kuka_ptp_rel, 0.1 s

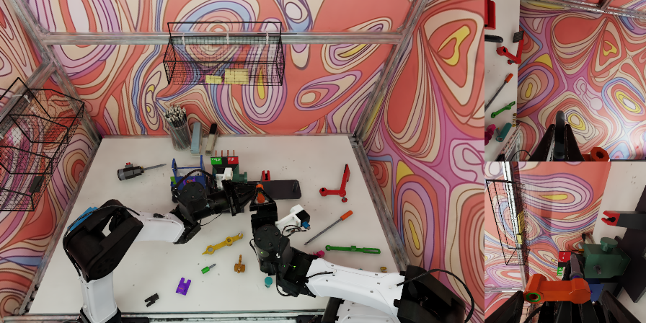R joints 59 66 28 28 53 92, 277 -108 222, 99 9 -10, -9 -10 -99, 76. L joints -42 110 52 62 29 -97, 331 -95 202, 34 -94 7, 7 9 99, 9. Camera -129 -56 880, 64 0 -77, -1 -100 0

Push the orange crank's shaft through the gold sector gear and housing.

R: PTP_REL {A1 -0.09, A2 0.10, A3 0.02, A4 0.10, A5 -0.08, A6 -0.02}
R: GRIP(76.9)
L: GRIP(0.0)
